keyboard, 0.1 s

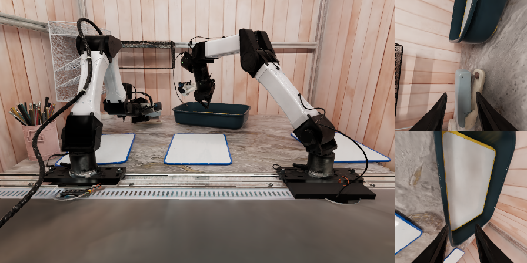R 44 193 1069, 20 82 53, 27 -57 78, 48. L -224 249 1126, 41 27 87, 14 93 -35, 54. Camera 314, 0 29 96, 100 0 0

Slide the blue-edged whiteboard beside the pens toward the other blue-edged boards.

L> a8 s8 k3 q5 l3
